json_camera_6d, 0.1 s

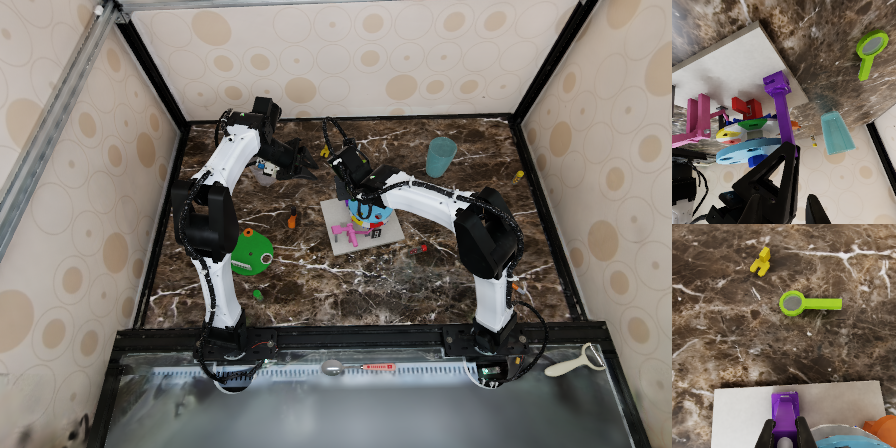R 41 -116 966, -11 -22 97, 98 -19 7, 14. L -60 -136 926, 70 29 65, 15 -95 27, 27. Camera 923, -2 -47 -88
{"right": {"position": [0.041, -0.116, 0.966], "rotation": [-0.165, -0.958, -0.236, 0.980, -0.186, 0.070], "gripper": 0.014}, "left": {"position": [-0.060, -0.136, 0.926], "rotation": [-0.701, 0.094, 0.707, 0.146, -0.951, 0.271], "gripper": 0.027}}

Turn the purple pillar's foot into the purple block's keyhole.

{"right": {"position": [0.041, -0.114, 0.967], "rotation": [-0.179, -0.956, -0.231, 0.978, -0.199, 0.066], "gripper": 0.025}, "left": {"position": [-0.060, -0.136, 0.926], "rotation": [-0.700, 0.094, 0.707, 0.146, -0.951, 0.271], "gripper": 0.026}}
